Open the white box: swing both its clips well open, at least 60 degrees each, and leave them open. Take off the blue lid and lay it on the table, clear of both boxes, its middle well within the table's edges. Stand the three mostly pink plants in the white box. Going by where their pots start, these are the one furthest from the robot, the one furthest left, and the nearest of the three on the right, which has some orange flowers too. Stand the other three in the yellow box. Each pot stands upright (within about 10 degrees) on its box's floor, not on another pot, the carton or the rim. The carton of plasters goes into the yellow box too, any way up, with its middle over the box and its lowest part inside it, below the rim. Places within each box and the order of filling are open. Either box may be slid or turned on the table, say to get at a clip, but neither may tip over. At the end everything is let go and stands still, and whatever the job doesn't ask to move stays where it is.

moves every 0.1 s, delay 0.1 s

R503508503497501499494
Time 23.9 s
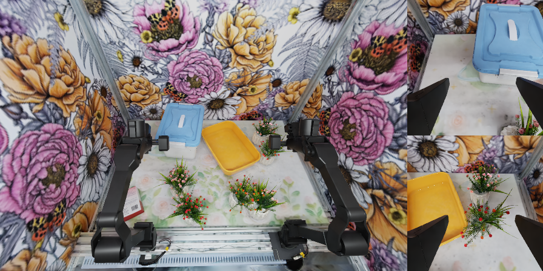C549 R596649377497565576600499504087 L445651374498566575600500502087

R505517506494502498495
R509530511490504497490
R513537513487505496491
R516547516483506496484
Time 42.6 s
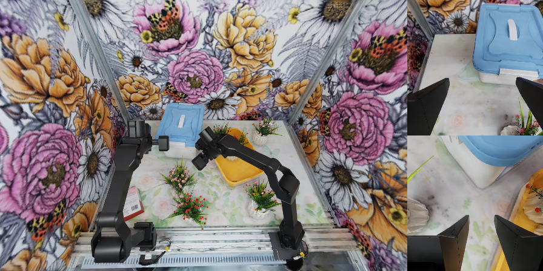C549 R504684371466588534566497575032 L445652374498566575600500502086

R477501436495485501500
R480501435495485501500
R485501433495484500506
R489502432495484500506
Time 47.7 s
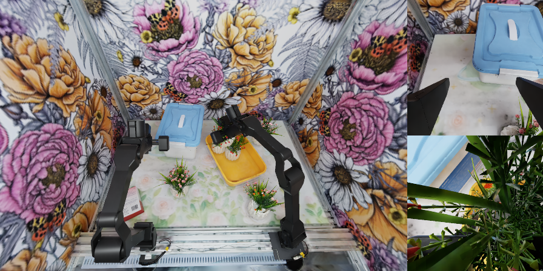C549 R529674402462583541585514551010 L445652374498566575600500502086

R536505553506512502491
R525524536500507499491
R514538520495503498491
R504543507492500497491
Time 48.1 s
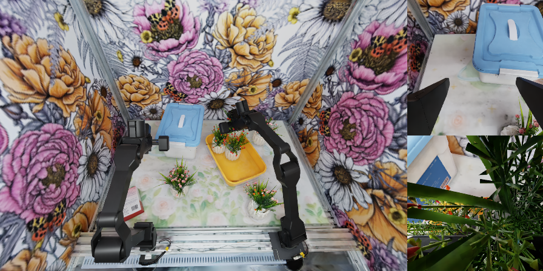C549 R541681420467581549591513539010 L445652374498566575600500502086

R501541503492499497491
R500532501493499497491
R499526500493499497491
R499519500493499497491
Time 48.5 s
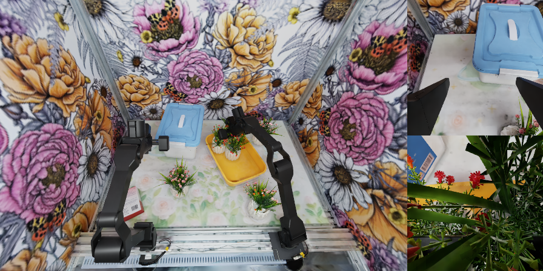C549 R542697421470587539591514538010 L445652374498566575600500502086

R499516500493499497491
R500508500496499498491
hold
hold
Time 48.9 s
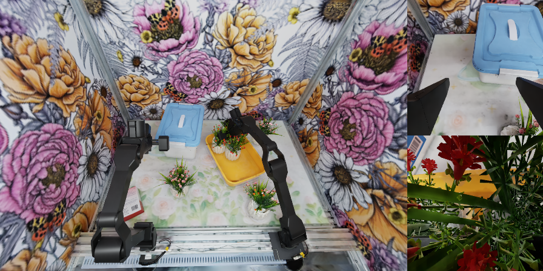C549 R542702421473591532591513538010 L445652374498566575600500502086

hold
R500499501500500501518
R500499501500500501518
R499499500500500500517
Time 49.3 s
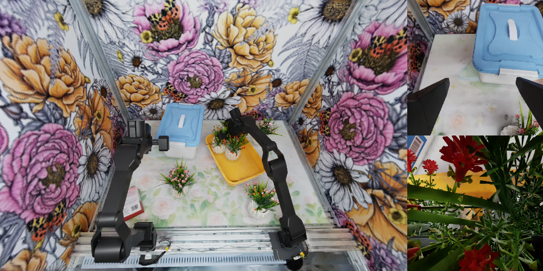C549 R542702421473591532591514539020 L445652374498566575600500502086

hold
hold
hold
hold
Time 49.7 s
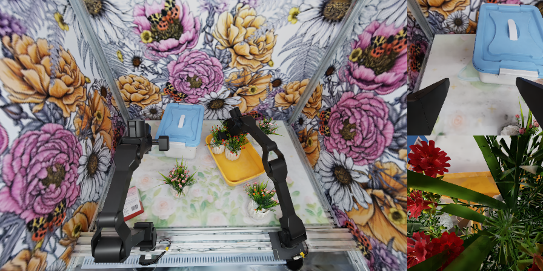C549 R541702421473590533591514539027 L445652374498566575600500502086

R500490499502500501500
R501480500505501502500
R505461501509502503500
R510449503511504503500
R533458509510508500500
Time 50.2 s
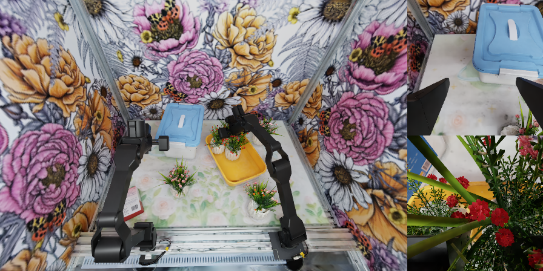C549 R542691421470587540591513539027 L445652374498566575600500502086

R554474514507512496500
R568487515504514493507
R568490512503514492507
R568492508502514492506
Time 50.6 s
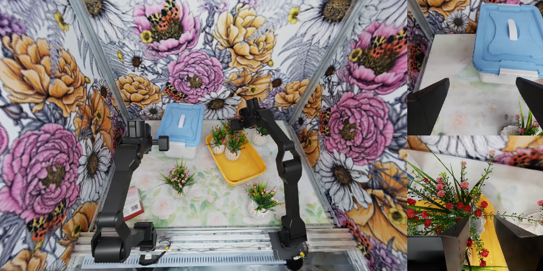C549 R564681427483583552597505524033 L445652374498566575600500502086

R568492505502514492500
R568493501501514492505
R568492499501514492505
R562501496499513493505
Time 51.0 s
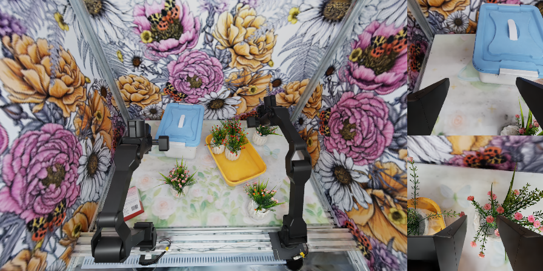C549 R591677429503583556600493505039 L445652374498566575600500502086

R556509494497511493500
R531521496496506496500
R510527499495502499500
R498518500497500500500
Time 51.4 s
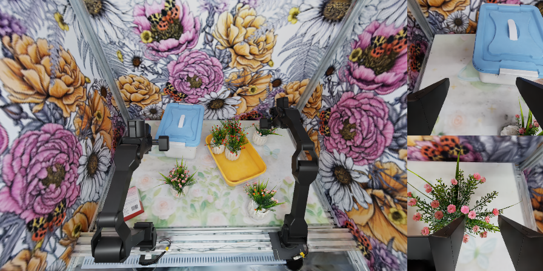C549 R609682428516584552599485493042 L445652374498566575600500502086

R499505500
hold
hold
hold
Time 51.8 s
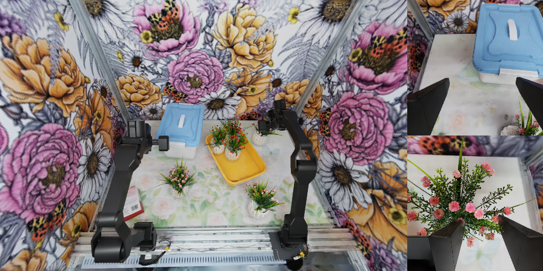C549 R608685428516585550599486494042 L445652374498566575600500502086

hold
R499509506497500501500
R500520511495500501500
R499532511492501501500
R499541508490501501500
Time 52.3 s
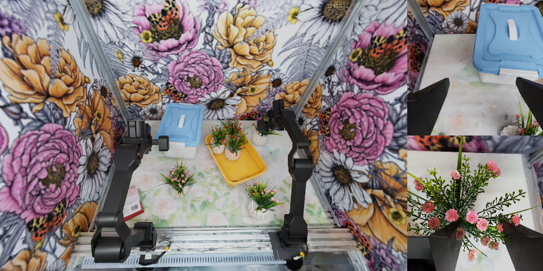C549 R608690431515587546599486494042 L445652374498566575600500502086

R499534505494501500500
R499527502
R500513501500500500460
R500505500500500500460
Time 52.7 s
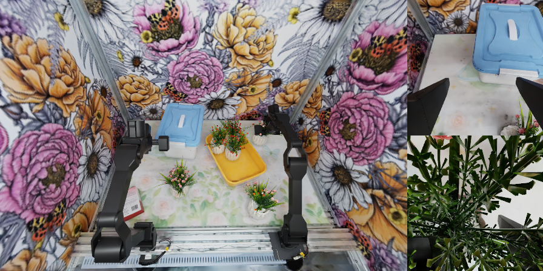C549 R608703432515591540599486494035 L445652374498566575600500502086

R499500500500500500473
R500500500500500500491
R500500500500500500491
R500500500500500500491
R500487501503499500491
R500475501506499500491
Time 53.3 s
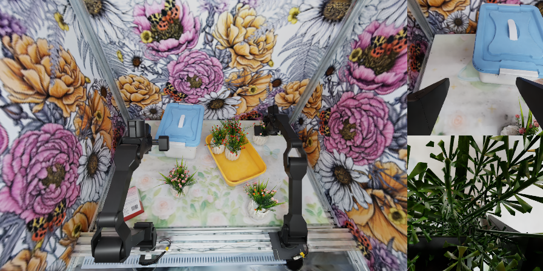C549 R608703432515591540599486494010 L445652374498566575600500502086

R500456501511498499491
R500445500514498499491
R490442493513496499491
R479443487512494499491
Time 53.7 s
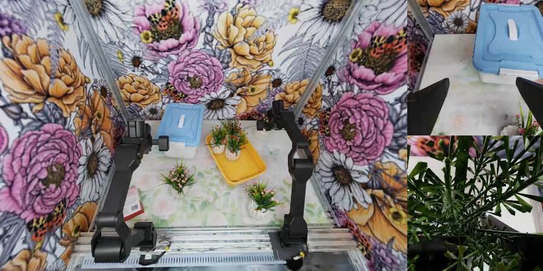C549 R608686432515584553599486494010 L445652374498566575600500502086

R461466475504492500491
R451487465497490500491
R447502457493490500491
R449503454493489500491
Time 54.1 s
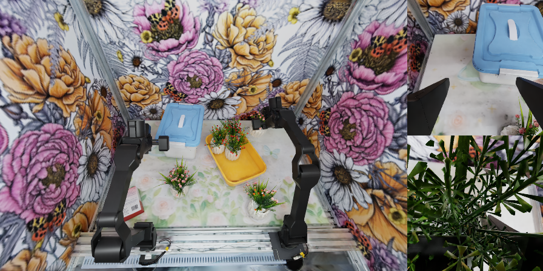C549 R592674421509582557599486506010 L445652374498566575600500502086

R452502453493489499491
R453502452493488499491
R453502451494488499491
R452502451494487499491
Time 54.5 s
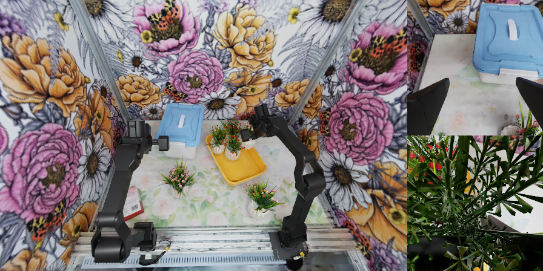C549 R573674401501587550596486523010 L445652374498566575600500502086

R452501452495485498491
R452501452496484498491
R452501451497483499491
R452502451498483499491
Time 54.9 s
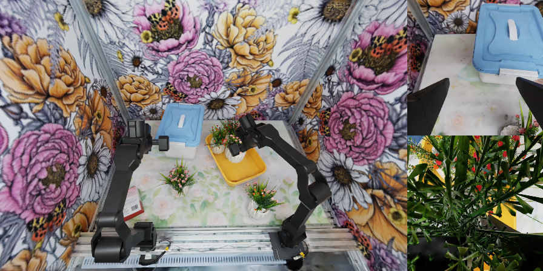C549 R553674381493590543589486543010 L445652374498566575600500502086

R452501451499482499491
R453501451499481500491
R456500449500481500491
R458501447500481500491
